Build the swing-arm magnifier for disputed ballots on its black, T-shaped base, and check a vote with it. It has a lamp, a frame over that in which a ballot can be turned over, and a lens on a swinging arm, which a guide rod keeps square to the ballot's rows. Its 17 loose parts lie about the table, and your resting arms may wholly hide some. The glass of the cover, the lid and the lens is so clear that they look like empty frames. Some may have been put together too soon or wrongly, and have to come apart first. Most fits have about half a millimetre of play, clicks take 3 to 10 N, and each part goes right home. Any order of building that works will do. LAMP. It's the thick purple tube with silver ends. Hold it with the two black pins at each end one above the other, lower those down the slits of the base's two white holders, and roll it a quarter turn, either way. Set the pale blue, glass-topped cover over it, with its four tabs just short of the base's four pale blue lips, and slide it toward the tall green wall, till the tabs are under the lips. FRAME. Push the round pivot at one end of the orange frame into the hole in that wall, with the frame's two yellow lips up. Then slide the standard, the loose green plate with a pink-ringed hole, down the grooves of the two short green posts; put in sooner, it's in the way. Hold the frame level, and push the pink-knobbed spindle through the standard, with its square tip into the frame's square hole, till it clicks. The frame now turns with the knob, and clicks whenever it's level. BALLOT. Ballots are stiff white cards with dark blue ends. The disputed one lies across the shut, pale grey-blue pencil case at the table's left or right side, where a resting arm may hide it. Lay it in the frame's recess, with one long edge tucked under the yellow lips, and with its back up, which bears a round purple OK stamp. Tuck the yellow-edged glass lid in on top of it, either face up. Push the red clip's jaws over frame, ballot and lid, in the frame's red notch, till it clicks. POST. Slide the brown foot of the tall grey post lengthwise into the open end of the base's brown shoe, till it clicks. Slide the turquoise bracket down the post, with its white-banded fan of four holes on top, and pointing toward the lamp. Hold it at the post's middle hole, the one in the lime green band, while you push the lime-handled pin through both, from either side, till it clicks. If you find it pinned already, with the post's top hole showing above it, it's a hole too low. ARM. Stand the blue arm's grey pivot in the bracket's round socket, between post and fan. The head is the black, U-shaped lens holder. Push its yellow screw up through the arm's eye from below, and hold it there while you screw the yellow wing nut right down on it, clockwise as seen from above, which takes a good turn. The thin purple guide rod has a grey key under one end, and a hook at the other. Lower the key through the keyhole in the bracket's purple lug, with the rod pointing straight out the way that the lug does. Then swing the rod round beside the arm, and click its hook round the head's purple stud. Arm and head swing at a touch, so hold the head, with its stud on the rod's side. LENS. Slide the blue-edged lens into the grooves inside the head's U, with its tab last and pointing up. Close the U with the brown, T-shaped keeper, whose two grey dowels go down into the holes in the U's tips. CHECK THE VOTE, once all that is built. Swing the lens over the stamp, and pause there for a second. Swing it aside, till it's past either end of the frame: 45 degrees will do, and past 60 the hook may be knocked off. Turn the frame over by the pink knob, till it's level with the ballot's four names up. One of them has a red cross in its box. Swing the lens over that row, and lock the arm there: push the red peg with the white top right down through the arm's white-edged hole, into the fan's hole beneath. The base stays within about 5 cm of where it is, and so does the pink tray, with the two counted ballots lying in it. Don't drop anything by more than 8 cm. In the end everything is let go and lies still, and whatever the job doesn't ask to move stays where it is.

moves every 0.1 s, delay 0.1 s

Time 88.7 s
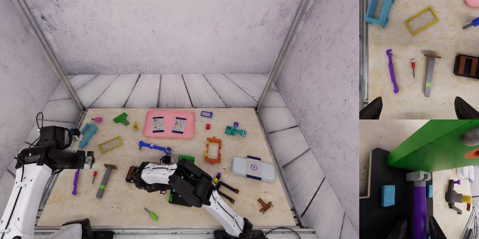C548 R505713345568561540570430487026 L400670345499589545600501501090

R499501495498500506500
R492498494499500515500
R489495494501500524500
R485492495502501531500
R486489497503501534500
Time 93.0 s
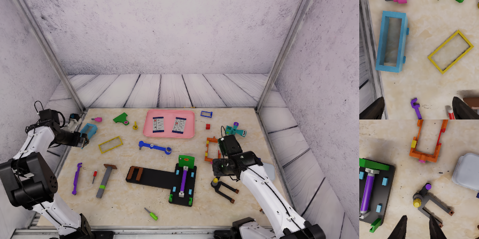C548 R546686345491592538599506508026 L375690385507589545599501483084

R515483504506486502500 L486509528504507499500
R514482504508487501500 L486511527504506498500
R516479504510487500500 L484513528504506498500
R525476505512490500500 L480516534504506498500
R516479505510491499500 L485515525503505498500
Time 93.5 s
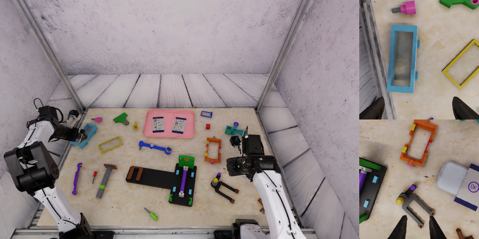C548 R558681345488588545598505517026 L368695396509588547597502477084

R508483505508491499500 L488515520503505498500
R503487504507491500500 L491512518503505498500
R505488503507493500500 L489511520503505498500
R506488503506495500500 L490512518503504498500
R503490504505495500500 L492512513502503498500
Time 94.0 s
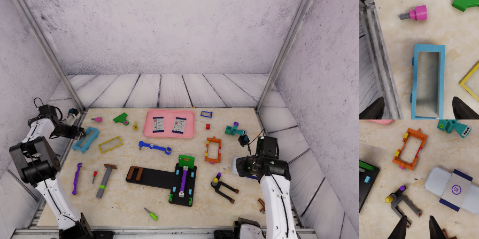C548 R565677345489585552598500522026 L362701404511587549597503474084

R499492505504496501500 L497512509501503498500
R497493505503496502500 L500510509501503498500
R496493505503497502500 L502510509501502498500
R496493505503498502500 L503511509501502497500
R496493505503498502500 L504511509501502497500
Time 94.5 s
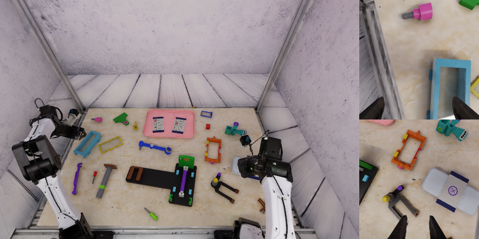C548 R567677345488584553597498524026 L360704406511587548596502473084

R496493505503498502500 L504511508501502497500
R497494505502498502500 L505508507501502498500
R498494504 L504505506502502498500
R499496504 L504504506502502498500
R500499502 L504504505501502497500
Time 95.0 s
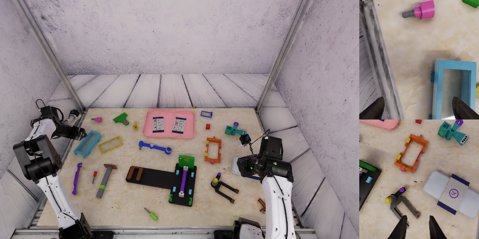C548 R566675346486582555597499526026 L360706407511587548596503473084

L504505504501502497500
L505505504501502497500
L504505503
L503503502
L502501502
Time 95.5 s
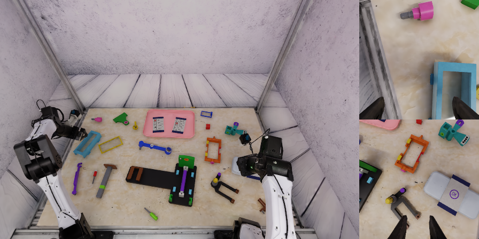C548 R565675346485583555597500526026 L361707408513586548596501472084

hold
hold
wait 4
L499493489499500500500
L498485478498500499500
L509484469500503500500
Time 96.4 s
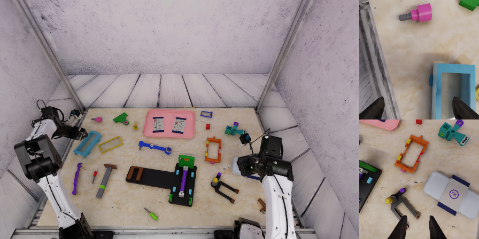C548 R565675346486582555597500526026 L361707408514586549596500471084

L521482464501505501500
L517478472503504502500
L513479482505503503500
L510486485505502502500
L512495481502502501500
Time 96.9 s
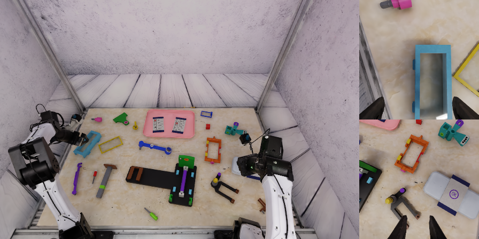C548 R565675346486582555597500526026 L367706398517587547594500467084

L512495482
L509491488
L506490495503501501500
L504491500
L503494502
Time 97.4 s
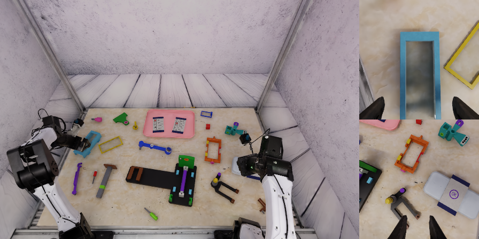C548 R565675346486582555597500526026 L370708393518587546594499466084

L504497502501500501500
L504500501
L503502500
L501503499
L500503498
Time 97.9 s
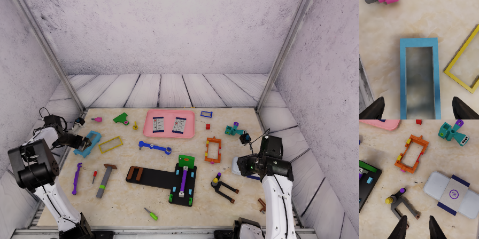C548 R565675346486582555597500526026 L371708395517586547593501464084

L501503497
L501503496
L501504496
L501504496498498499500
L501504496
L501504496
L501503497
L500501498
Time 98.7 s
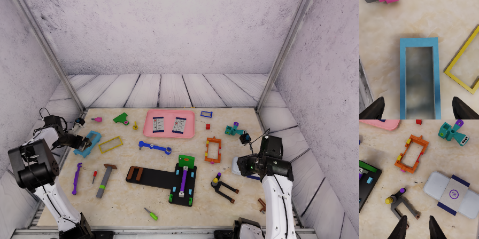C548 R565675346486582555597500526026 L371708395517586547594500465084

hold
hold
hold
L500506503
L500510506500499501500
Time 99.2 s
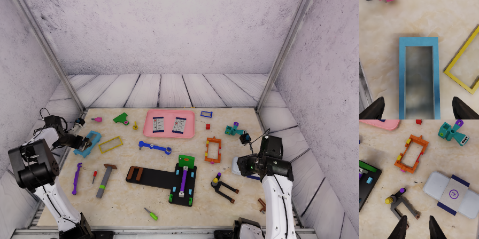C548 R566675346486583555597500526026 L371708395517587547594500466084

L501513509
L500513509501499501500
L499509508
L499507506
L500507506
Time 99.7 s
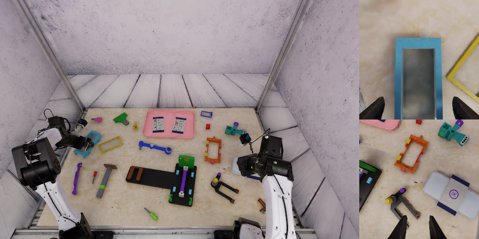C548 R566675346486583555597500526026 L372712397517587547594500467084

L500507504
L501509504
L501509505
L501507505500500500500
L500505504
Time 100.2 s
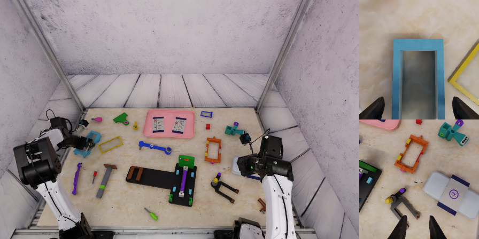C548 R566675346486583555597500526026 L372715398516587547594500467084

L499503503
L498500503
L498499504
L498499504501500500460
L498499504501500500460
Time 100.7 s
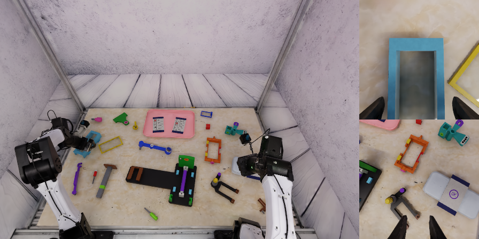C548 R566675346486583555597500526026 L373716398517587546594499467075

L498498504502500500460
L498498503501500500460
L499498502501500500460
L499498502501500500460
L499498502
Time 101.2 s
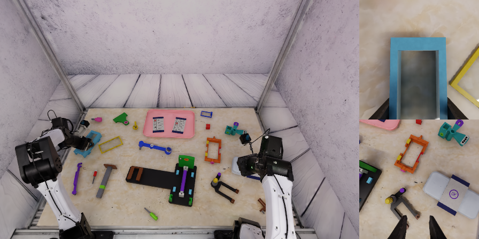C548 R566675346486583555597500526026 L373716398517587546594500467060

L499498502
L499498501
L500498501
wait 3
L501490499
L502481498
L502475498500501500490
L502469498501502500490
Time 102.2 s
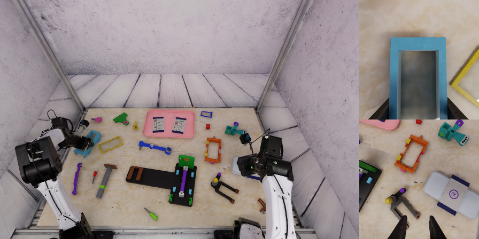C548 R566675346486583555597500526026 L372716398517587546594500467060

L504462495499501499490
L505456491498500499490
L510443485494499499490
L513433480491498499490
L523428477490497499490
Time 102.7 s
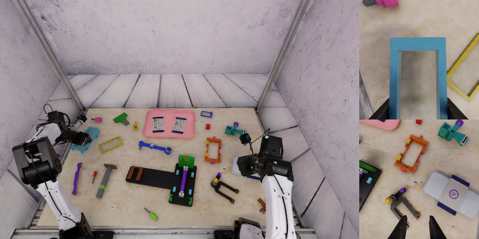C548 R566675346486583555597500526026 L372705399517588544594498467060

L531429473489497499490
L541445472489496499490
L544460473490496500490
L543471475491495501490
L542479476491494501490
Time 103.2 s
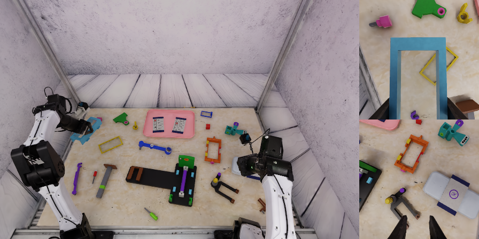C548 R566675346486583555597500526026 L385684396517591538595495468060

L540482476492494502490
L539483476494494502490
L539484474495494503490
L539487472495494503490
L538489472495494503490
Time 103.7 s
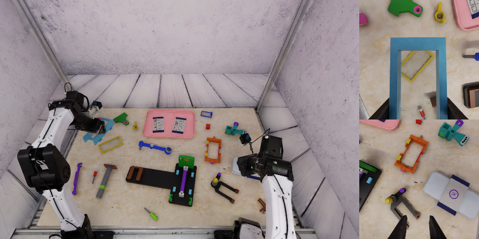C548 R566675346486583555597500526026 L403680392516593532595494471060

L537491471495494503490
L535493470496494503490
L533494469496494504490
L533494468498493504490
L532493469499493504490
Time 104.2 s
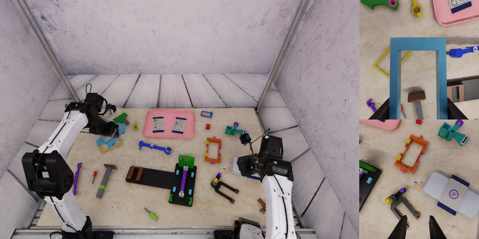C548 R566675346486583555597500526026 L421679384514595528596494473060

L530494469500493504490
L528494470501493504490
L526496469502493504490
L525497468502493504490
L524497467503493504490
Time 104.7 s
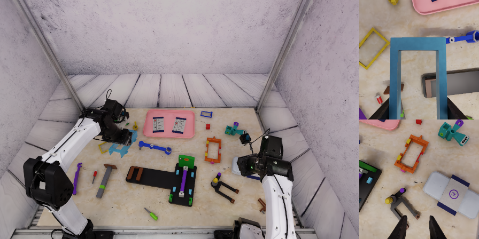C548 R566675346486583555597500526026 L437679373511596525597496474060

L522498467504493504490
L521499466504492504490
L510497477504493503490
L509497477505492503490
L510499474506492503490
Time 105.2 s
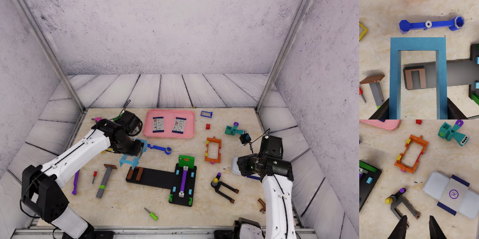C548 R566675346486583555597500526026 L450681361509596526597498476060

L514501467506492503490
L510498475505494503490
L508498478506493502490
L508500477507492502490
L511502469508492502490
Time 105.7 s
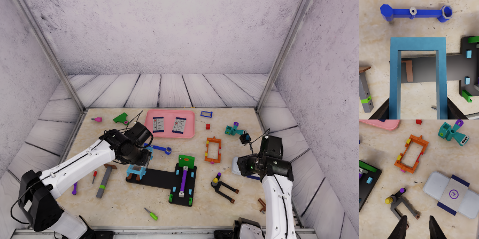C548 R566675346486583555597500526026 L458683351507595529598499479060

L507499476507494502490
L508499480509493501490
L510500482510492500490
L515503476511492500490
L510501481509494500490
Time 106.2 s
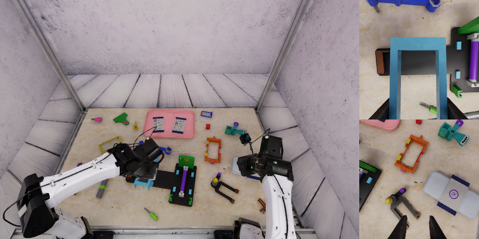C548 R566675346486583555597500526026 L467685339506594534598500481060

L513499491509493499490
L518500498510493499490
L528502498510495500490
L524501499509497500490
L526501507508497500490
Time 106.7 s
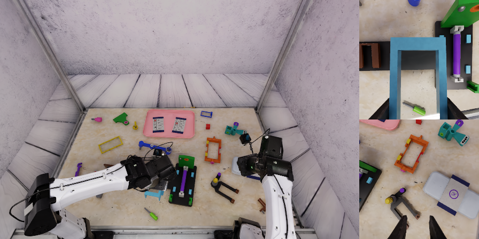C548 R566675346486583555597500526026 L479688332509592539598499482060

L526501514508497500490
L533503518508498501490
L536507517508498501490
L536508515508498501490
L534507515508498500490
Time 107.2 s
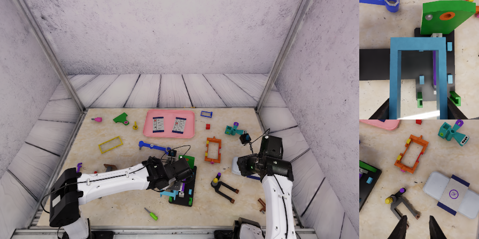C548 R566675346486583555597500526026 L493692335510590542598497482060

L522503513507497500490
L515506512507497500490
L510507510507497501490
L510510509506498501490
L509509508506498501490
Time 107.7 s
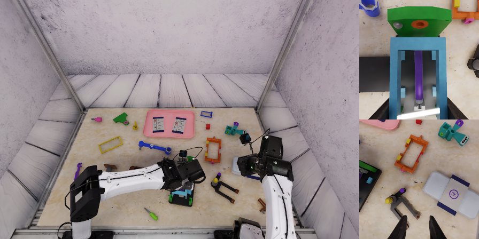C548 R566675346486583555597500526026 L504697338512589544598496482060

L504507507506498502490
L500505506506498502490
L497504505506498502490
L495505505505498503490
L492508504505498504490
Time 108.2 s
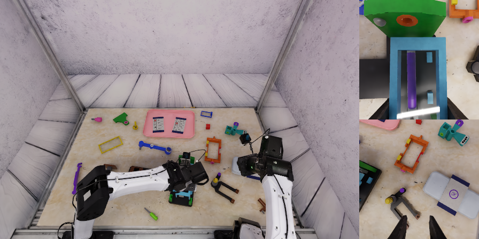C548 R566675346486583555597500526026 L507701339513589544598494482060

L489512503504498505490
L488512503504498506490
L489509503504499506490
L490506503504499505490
L490504503504498505490
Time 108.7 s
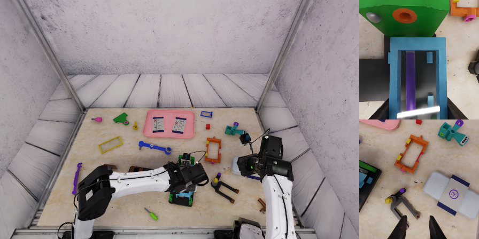C548 R566675346486583555597500526026 L507703339513589544598494482060

L489504503504498505490
L489503503504499505490
L490503502504499505490
L493502501503499504490
L496499501
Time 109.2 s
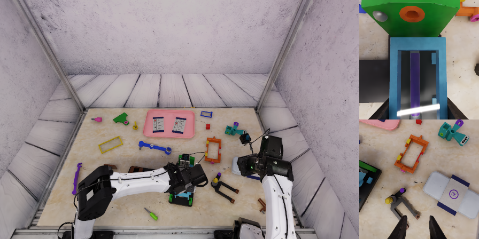C548 R566675346486583555597500526026 L506704340510588547599498483060

L497500500
L497500500
L498500500
hold
hold
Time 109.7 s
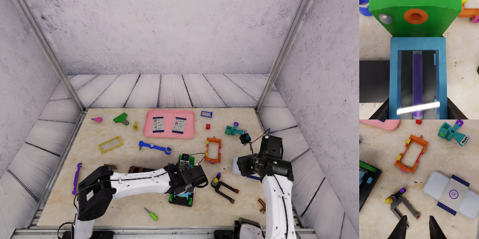C548 R566675346486583555597500526026 L505704340508587548599500483060

hold
hold
hold
L501503499500500499507
L502506499
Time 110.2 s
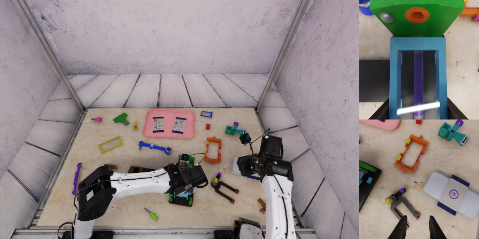C548 R566675346486583555597500526026 L504704340508587548599500484060

L501509498
L501512497
L502510497
L503509497
L504508498
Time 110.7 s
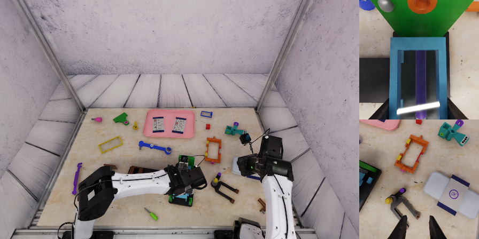C548 R566675346486583555597500526026 L503707339507588548599501484060

L503508498
L502509496
L502509495
L502508494
L503505496
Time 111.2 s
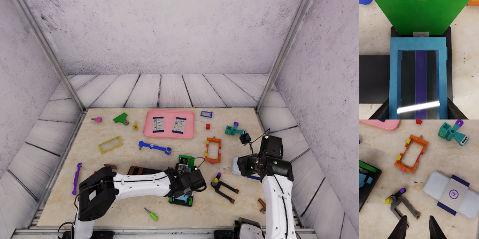C548 R566675346486583555597500526026 L503710338507588548599501484060

L503503498
L503502499
L503502499
L502502499
L502502499
L502502499
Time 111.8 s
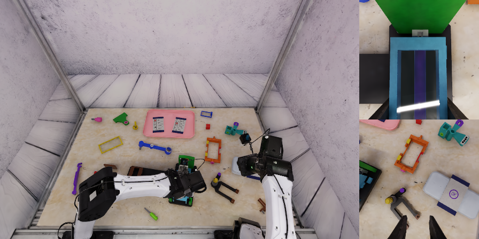C548 R566675346486583555597500526026 L504710337508587548599500484060

L502501499
hold
hold
hold
hold
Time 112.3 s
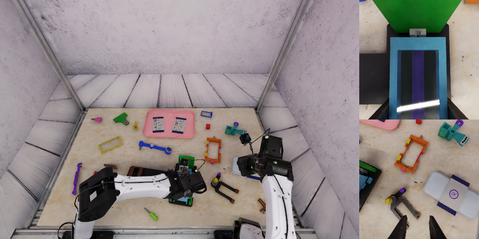C548 R566675346486583555597500526026 L504711337509587548599499484060

hold
L500502500
L500504499
L500505499
L500506499
L500506499
L500506500
L500504500
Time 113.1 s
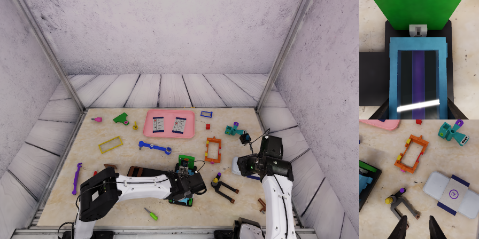C548 R566675346486583555597500526026 L504713337508587548599500484060

hold
hold
hold
L502499507500500499509
L502497512
L503497513
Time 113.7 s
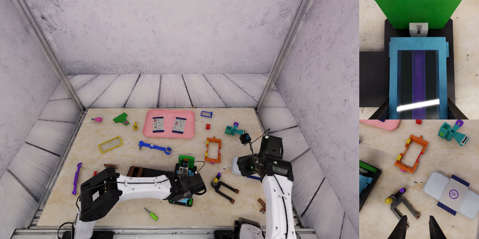C548 R566675346486583555597500526026 L504713337508587548599500484060

L505497514
L505497516
L504497513
L504497513
L504497513
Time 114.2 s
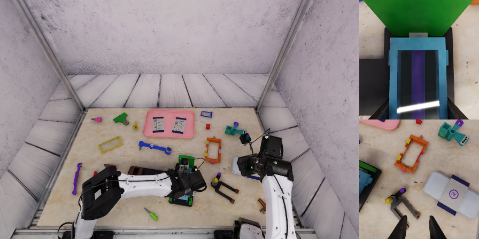C548 R566675346486583555597500526026 L505713340508587549599499484060

L504497513
L503498512
L502500512498500500500
L502500509
L502500507
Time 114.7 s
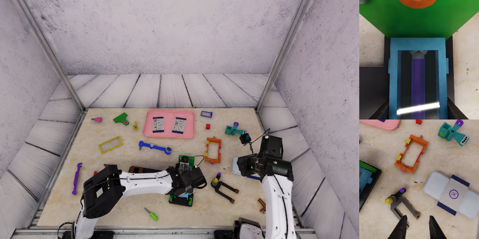C548 R566675346486583555597500526026 L505713343508586550599500484060

L501500505
L501500504
L501500504
L501500504
L501500504
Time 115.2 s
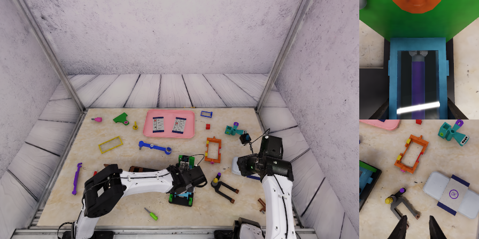C548 R566675346486583555597500526026 L505713343508587548599500484060

L501500504
L501500504
L501500503
L501500503
L502499503
